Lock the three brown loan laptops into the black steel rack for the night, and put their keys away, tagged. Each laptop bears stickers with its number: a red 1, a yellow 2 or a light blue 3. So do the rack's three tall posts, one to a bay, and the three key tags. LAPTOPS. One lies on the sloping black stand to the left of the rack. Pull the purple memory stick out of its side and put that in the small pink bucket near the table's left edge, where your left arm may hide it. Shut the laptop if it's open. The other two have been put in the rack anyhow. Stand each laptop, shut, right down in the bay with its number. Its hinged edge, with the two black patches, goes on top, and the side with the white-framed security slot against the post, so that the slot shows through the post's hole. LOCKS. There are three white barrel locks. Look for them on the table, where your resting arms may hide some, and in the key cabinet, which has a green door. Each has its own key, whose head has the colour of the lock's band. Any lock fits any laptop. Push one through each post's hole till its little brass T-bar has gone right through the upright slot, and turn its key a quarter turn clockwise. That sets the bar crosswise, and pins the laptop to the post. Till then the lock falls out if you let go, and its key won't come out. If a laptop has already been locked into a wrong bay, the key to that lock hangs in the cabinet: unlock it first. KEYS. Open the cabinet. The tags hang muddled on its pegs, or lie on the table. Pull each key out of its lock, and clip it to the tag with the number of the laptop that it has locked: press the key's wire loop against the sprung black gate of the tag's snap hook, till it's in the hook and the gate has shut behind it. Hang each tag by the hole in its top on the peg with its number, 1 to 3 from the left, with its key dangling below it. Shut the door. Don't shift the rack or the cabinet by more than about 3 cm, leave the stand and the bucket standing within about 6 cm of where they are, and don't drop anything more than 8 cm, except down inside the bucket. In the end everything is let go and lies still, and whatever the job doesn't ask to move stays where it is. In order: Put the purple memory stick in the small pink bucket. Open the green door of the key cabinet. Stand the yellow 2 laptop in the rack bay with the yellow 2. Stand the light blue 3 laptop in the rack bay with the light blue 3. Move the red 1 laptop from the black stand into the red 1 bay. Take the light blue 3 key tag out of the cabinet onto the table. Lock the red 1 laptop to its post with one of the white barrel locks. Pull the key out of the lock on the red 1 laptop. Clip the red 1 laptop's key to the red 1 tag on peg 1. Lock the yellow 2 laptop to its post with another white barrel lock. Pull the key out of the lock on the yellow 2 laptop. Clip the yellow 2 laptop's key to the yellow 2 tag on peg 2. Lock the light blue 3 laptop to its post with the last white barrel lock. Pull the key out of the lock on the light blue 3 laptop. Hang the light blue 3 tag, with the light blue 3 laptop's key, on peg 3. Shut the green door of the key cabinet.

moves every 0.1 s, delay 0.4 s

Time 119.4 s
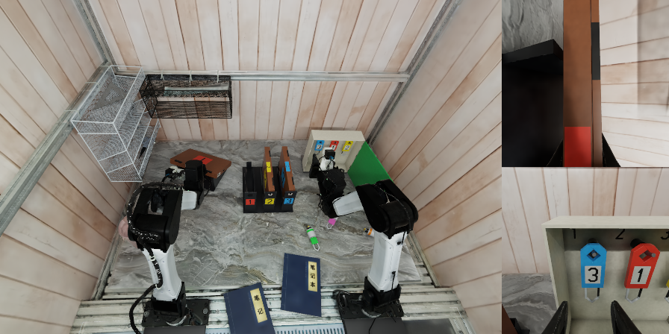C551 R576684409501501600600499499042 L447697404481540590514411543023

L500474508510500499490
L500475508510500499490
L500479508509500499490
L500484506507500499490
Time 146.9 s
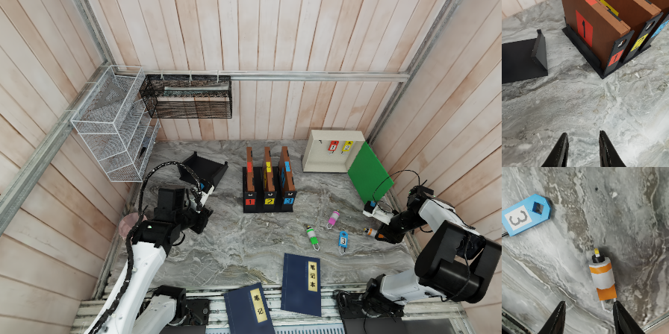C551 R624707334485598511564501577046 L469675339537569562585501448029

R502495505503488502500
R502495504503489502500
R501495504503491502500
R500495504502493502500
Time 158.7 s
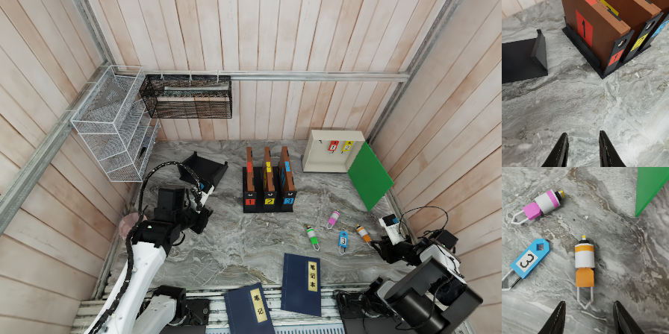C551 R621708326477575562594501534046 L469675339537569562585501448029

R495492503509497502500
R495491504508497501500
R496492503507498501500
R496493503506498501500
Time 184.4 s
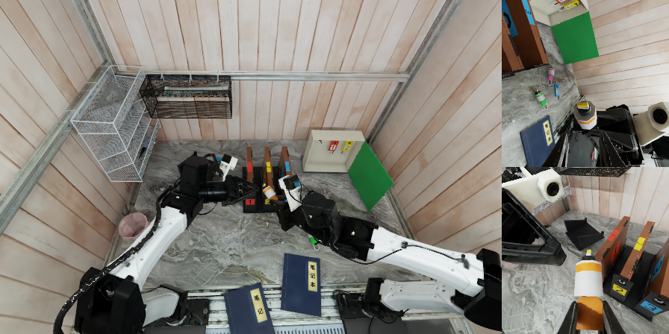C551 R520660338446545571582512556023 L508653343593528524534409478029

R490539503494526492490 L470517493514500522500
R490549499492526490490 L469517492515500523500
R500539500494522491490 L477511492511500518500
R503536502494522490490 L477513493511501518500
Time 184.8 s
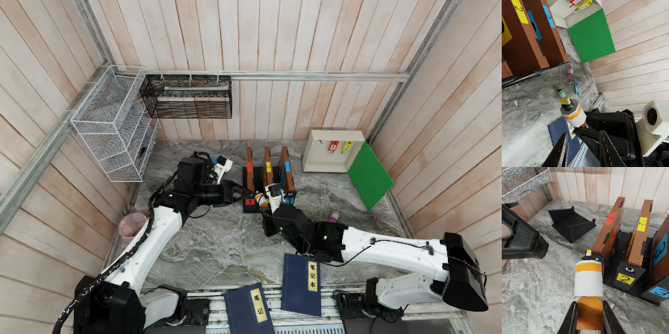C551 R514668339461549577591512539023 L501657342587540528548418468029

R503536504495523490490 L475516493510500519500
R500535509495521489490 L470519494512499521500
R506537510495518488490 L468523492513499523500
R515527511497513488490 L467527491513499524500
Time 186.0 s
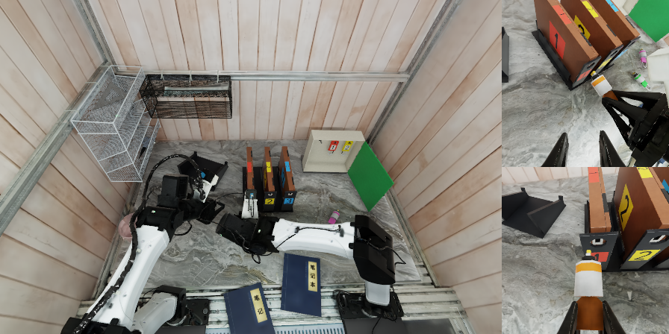C551 R502687343494562578600507502023 L478672340555566552581473448029

R510506500500501493490 L488508498504499508500
R506502500500501496490 L489507498504499507500
R504501500 L490505499504499506500
L490505499504499506500
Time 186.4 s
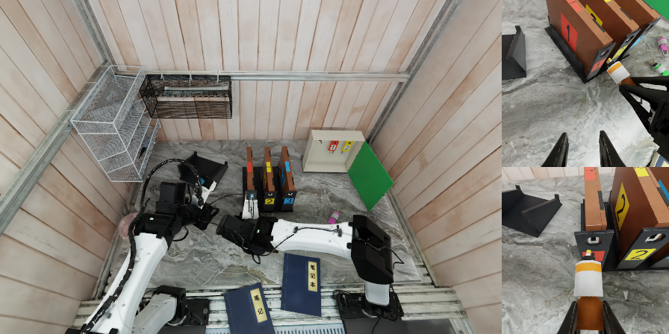C551 R504689343499562578600502500023 L474675339547569555583485447029

L490505499504499506500
L492504499503500505500
L495502499502500503500
L497501499
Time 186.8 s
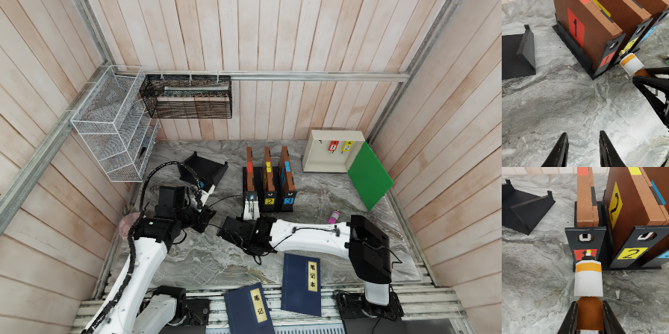C551 R506690343502562578600498499023 L471677339543570558584492447029

L498501499
L498501498
L498501498
L498501498
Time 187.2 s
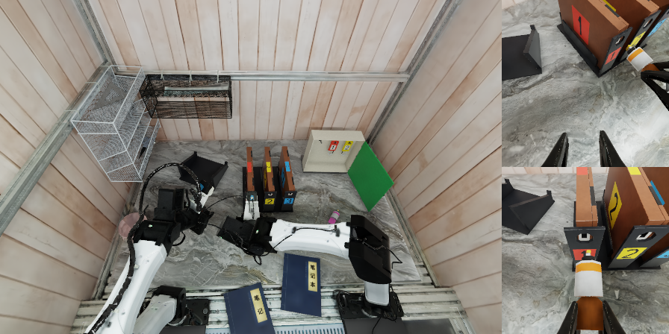C551 R506690343502562578600498499023 L470677339540570560584497447029

hold
hold
hold
hold
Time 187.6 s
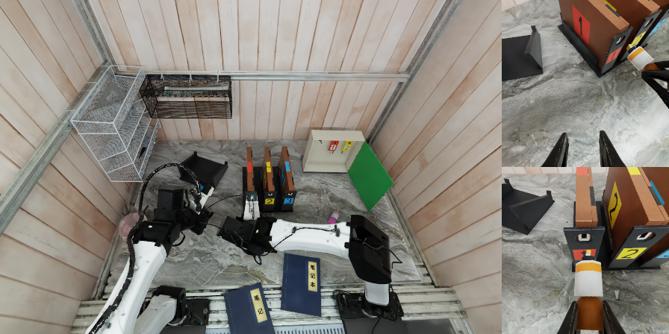C551 R506690343502562578600498499023 L470677339540569560585498447029

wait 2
R498500500
R498499501
R497499501
R498499501
R498499501
R499500502
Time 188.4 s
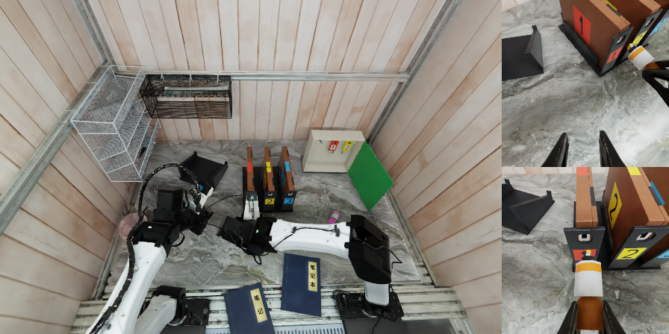C551 R506690343502562579600498499023 L469678339540569560585498447029

R500501503
R501501503
R501501504
R500501504
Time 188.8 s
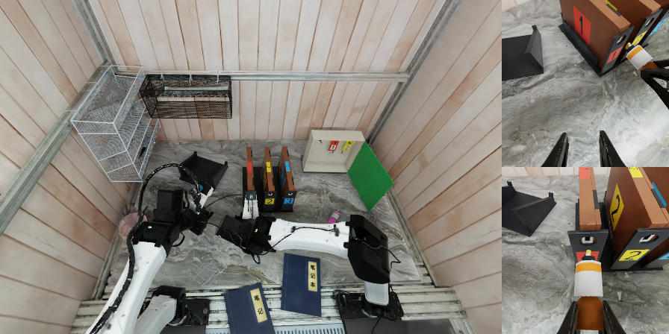C551 R505689344501562579600499499023 L469678339540569560585498447029

R499501504
R498501504
R498501504
R497501504
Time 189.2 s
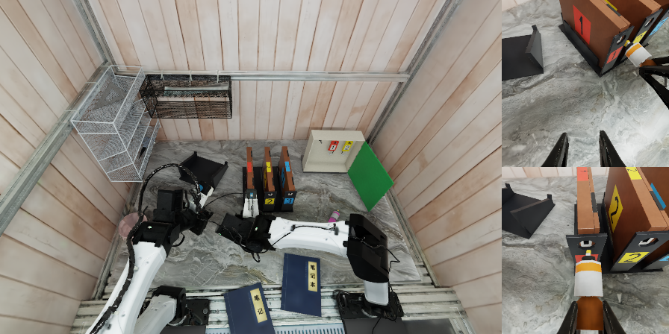C551 R505689345502562579600500498023 L469678339540569560585498447029

R497501503
R497501503
R497501503
R498501504
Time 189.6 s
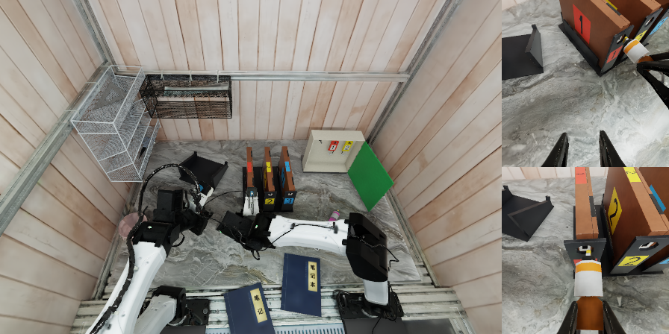C551 R506689347503561579600499497023 L469678339540570560585497447029

R497501504
R497502503499497499490
R497502504
R497502505
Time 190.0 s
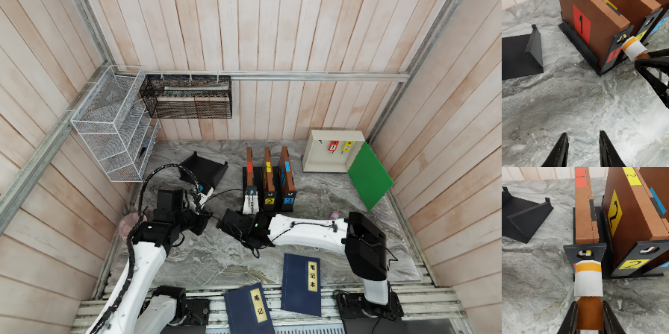C551 R506689348503561579600499497023 L469678339540570560585497447029

R497502505
R497502505
R497501505
R497501505
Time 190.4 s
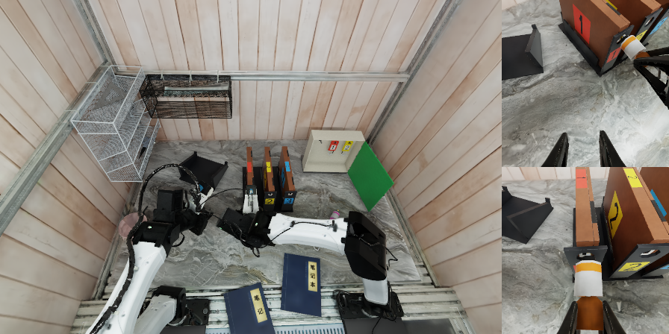C551 R506689349503561579600498498023 L469678339540570560585497447029

R497501505
R497501505
R498501505
R499500505
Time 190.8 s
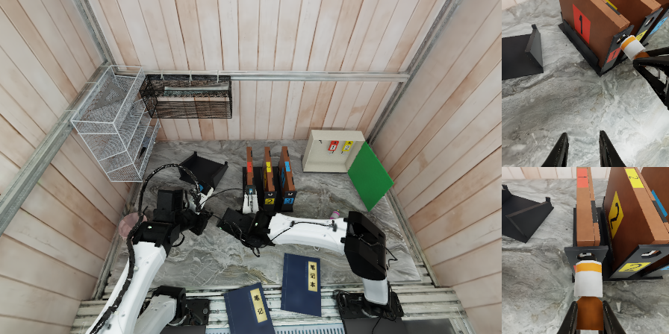C551 R506689349503561579600497498023 L469678339540570560585497447029

R499500504
R499500504
R499499504
R499499503
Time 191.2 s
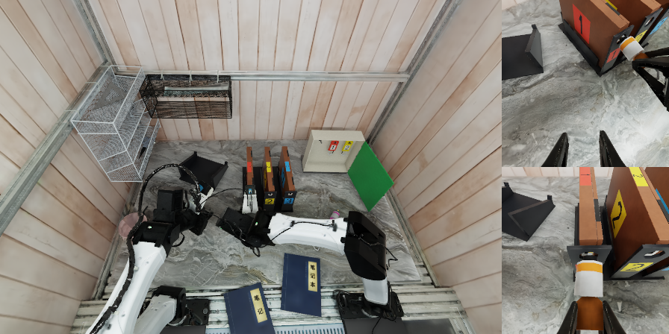C551 R505690349502562578600497500023 L469678339540570560585497447029

R499499502
R498499500
R498499499
R498499498
R497499497
R497499498
R496498499
R496499499
R497500499
R500502496
R501502495
R502501495
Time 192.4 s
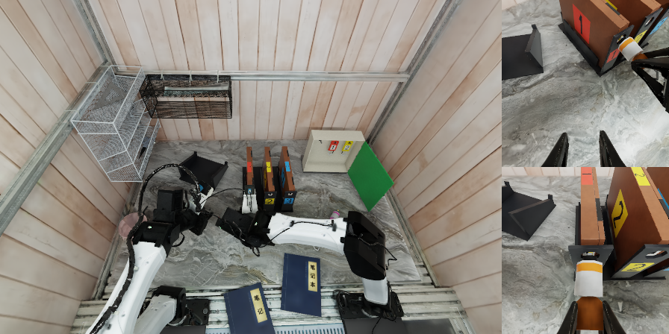C551 R504689349502562579600498500023 L469678339540570560585497447029

R503500495
R503499495
R503498495
R502497496
R501496496
R499497496
R498497496
R498499496
R498500497
R499501497
R500501497
R502501497
R503500497
R503499498
R503497498
R503498498
R502498499
R501498500
R501499501
R500498501
R500498501
R501498500
R501498501
R501498501
R500498500
R500498500
R500498500
R500498500
R500498500
R500499500
hold
R502499502499498501490
R503498504499495501490
R504498506499493501490
R504498507499491502490
R503498507499494501490
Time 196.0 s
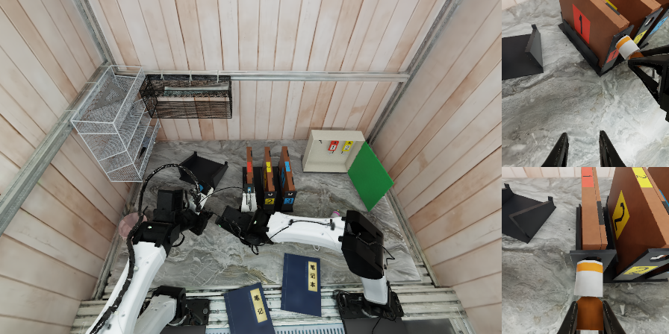C551 R504690350502562579600497500023 L469678339540570560585497447029

R502498507500497502490
R500498504
R501498505
R501498505
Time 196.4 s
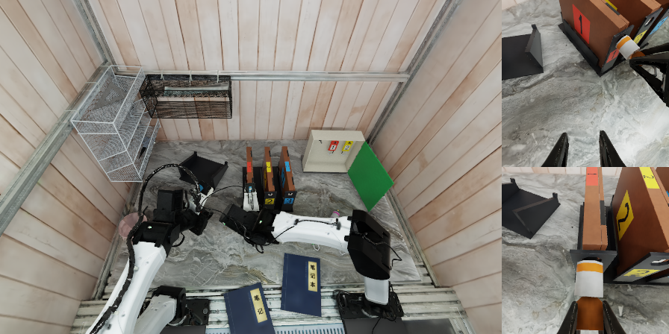C551 R505690351496564577600497507023 L469678339540570560585497447029

R501498505
R500498505501500506490
R500498505501500509490
R500498505501501515490
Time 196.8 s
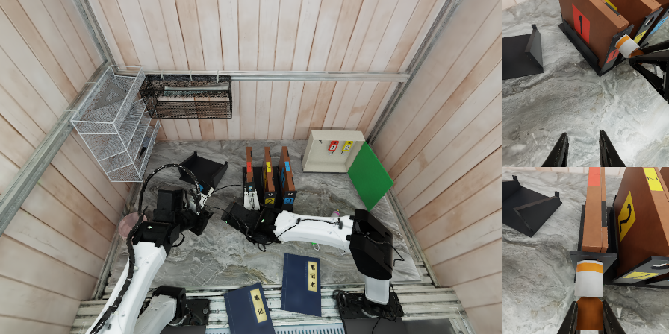C551 R505690351496564577600496509023 L469678339540570560585497447029

R499498505500501520490
R499498505500501523490
R498497505500502525490
R498497505500502526490
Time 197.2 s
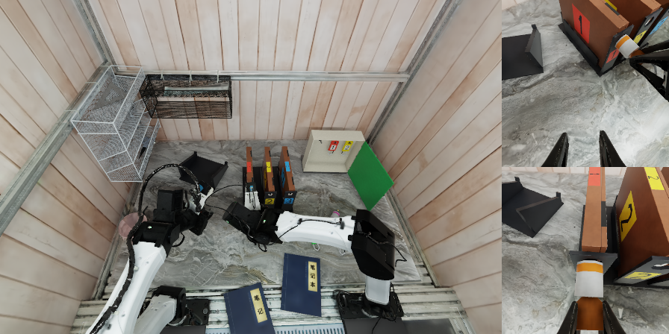C551 R505690351492563577600501510023 L469678339540570560585497447029

R497497505500503527490
R497497504500502528490
R497497504499502528490
R497496503499502528490
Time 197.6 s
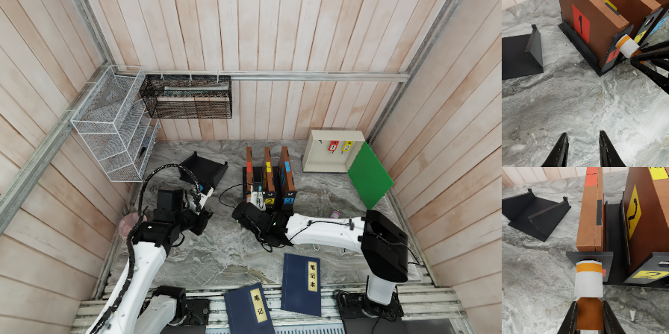C551 R505690351479561576598520511023 L469678339540570560585497447029

R497496503499502528490
R498497502499502527490
R498496502499502527490
R498496501499502527490
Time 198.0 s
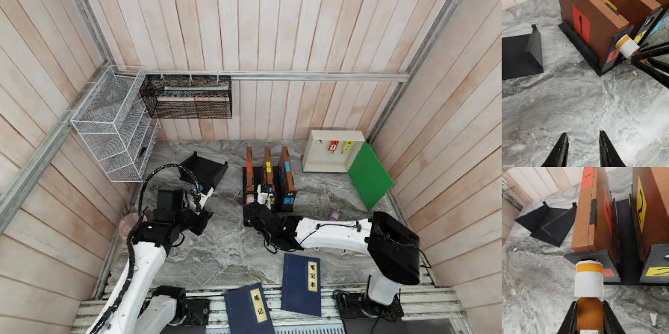C551 R505690351466556576590542510023 L469678339540570560585497447029

R499496501499501527490
R499496500498501527490
R499496500498501527490
R499496500498501527490
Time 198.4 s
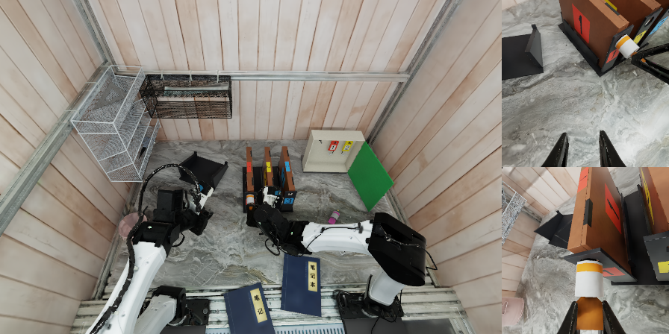C551 R505690351455547576578562509023 L469678339540570560585497447029

R498496500499501527490
R497497500499501527490
R498496500499501527490
R498496500499501527490
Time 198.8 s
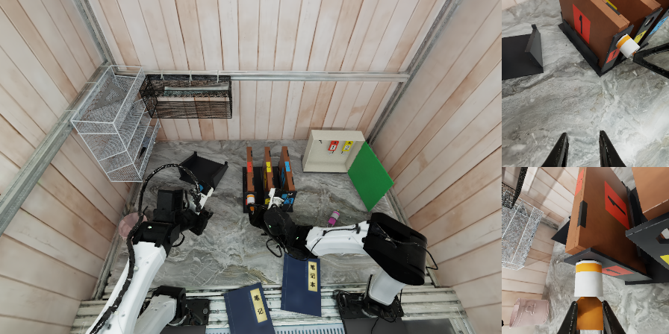C551 R505690351445537575562578507023 L469678339540570560585497447029

R499496500499500527490
R499496500499500524490
R500497500499500521490
R501497500499500514490
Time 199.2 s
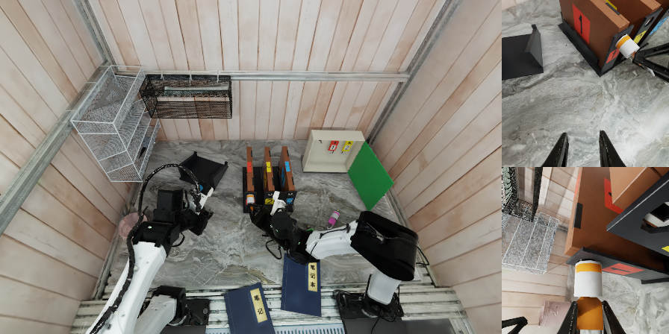C551 R504690351439524575543590506023 L469678339540570560585497447029

R501497500499500509490
R502498500499500506490
R502499500499500505490
R502499500500501504490
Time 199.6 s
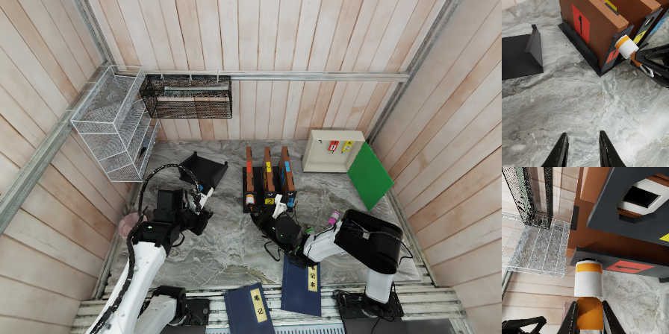C551 R503690351435512575525597506023 L469678339540570560585497447029

R501499500500501503490
hold
hold
hold
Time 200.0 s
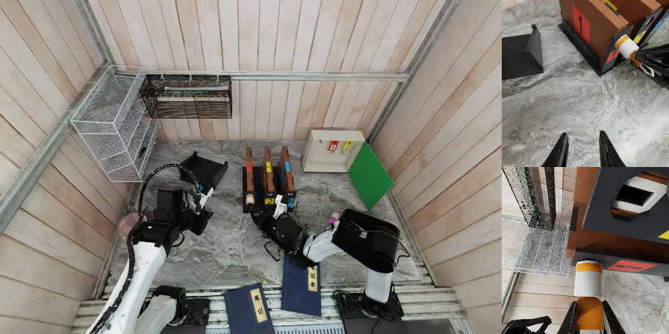C551 R504690351435511575522597505023 L469678339540570560585497447029

R501499500500501501518
R501499500500501501518
R501500500500501500516
R498504497
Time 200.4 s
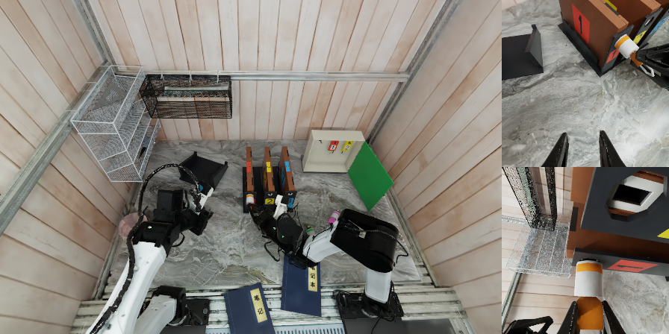C551 R504690351435510575521598505023 L469678339540570560585497447029

R498504497
R498504497
R502503493 L504500501499498500500
R505503489 L507500501498497499500
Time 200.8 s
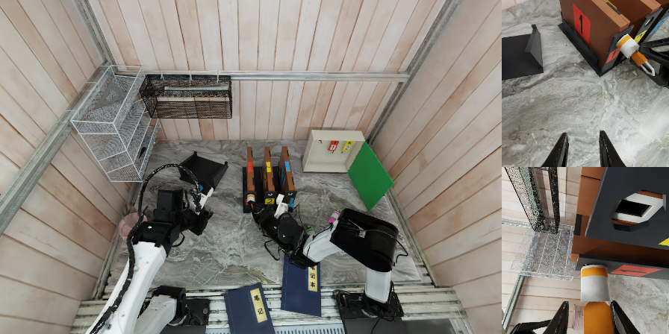C551 R504689352436508576519598505040 L469678339540570560585497447029

R516501481 L516502504495492497500
R523495475501498498500 L523503507493487496500
R530484477503499496500 L529504510492482495500
R533476485506500493500 L529500515492478494500
R525479491506500493500 L520493518496479495500
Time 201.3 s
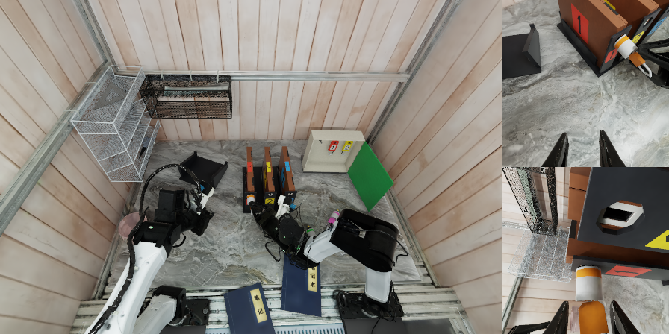C551 R508692351438511578522598503040 L472678338540570558585495447029

R526488499505501487500 L517490520498478494500
R530497506504502482500 L519490518498479494500
R534499508503502479500 L521492517497480494500
R535498508504502478500 L524493516496480494500
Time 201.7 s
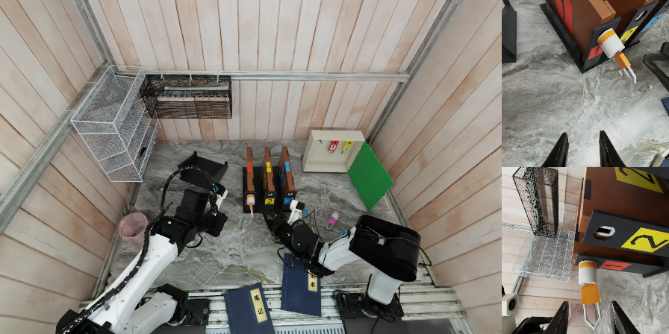C551 R518684346440508580522597507040 L483683337538577552589486457029

R533500507503501476500 L524493517496479494500
R530505506502500475500 L523493516497480494500
R530508508502499474500 L523495515497480495500
R529510510501499474500 L522496513496481495500
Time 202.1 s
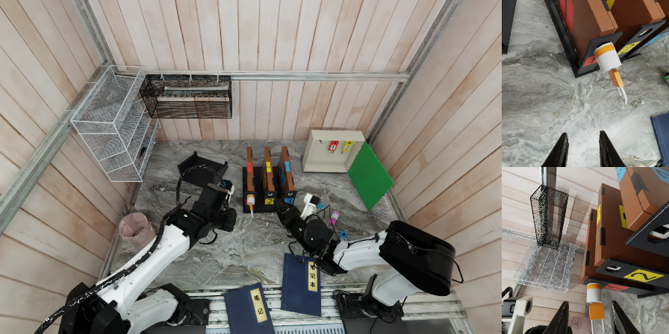C551 R530678351449508586533594511040 L490684339533579551594479472029

R523512508500498476500 L519495513497483496500
R522512510501498476500 L513495511498486497500
R521510514502498475500 L507496508499488498500
R517508513502498479500 L503497506499491500500
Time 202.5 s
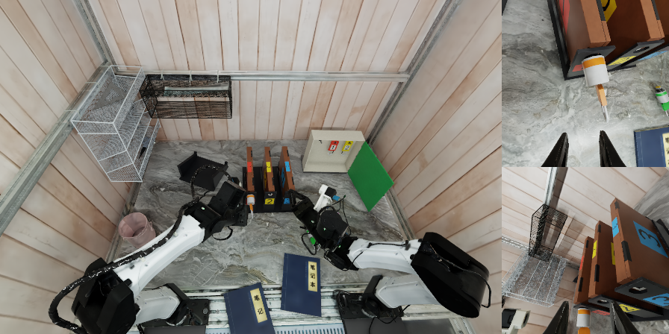C551 R544674357460511591550586512040 L499684342530581550595473487029

R516504516503498479500 L501497505500493501500
R516500519505498479500 L499497505501495502500
R510499517504497483500 L498497504501496502500
R512499519504498482500 L498497504501497503500
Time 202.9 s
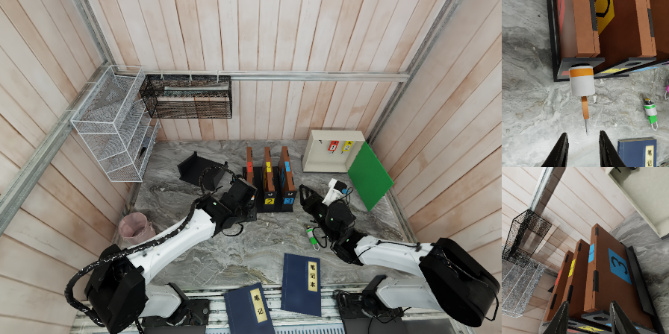C551 R555676363470516594568573509040 L503684343529582550595468497029

R513495521506498482500 L498498504501497503500
R510493520506497484500 L498498503501498503500
R514492524507498483500 L498500502
R513492526508498483500
